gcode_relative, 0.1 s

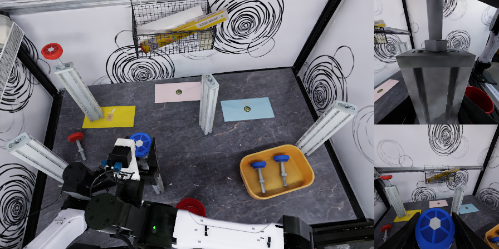R 247 118 382, 100 -10 0, -10 -100 -1, 58. L 246 115 239, 30 -95 3, -95 -30 -2, 61. Camera 15 4 865, 50 1 -87, -1 -100 -1

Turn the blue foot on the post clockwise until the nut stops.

T1 G91 G1 X-0.2 Y0.0 Z-0.9 A0.3 B0.0 C0.4 S43.4
T2 G91 G1 X-0.1 Y0.4 Z0.1 A0.0 B0.0 C0.0 S39.1
